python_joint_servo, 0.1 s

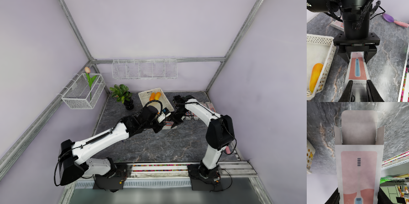R joints 22 109 91 -79 -32 80, 275 -96 135, -29 47 -84, -86 -50 2, 47. L joints -53 81 69 -28 6 5, 239 -39 235, 36 -68 -64, -88 -48 1, 19. Camera -47 22 791, 64 1 -77, 1 -100 0
right.servo_j([0.391, 1.907, 1.582, -1.372, -0.561, 1.389])
right.gripper.move(0.047)
left.servo_j([-0.916, 1.421, 1.208, -0.481, 0.102, 0.094])
left.gripper.move(0.019)

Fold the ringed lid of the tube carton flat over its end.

right.gripper.move(0.037)
left.servo_j([-0.902, 1.375, 1.143, -0.472, 0.108, 0.095])
left.gripper.move(0.020)
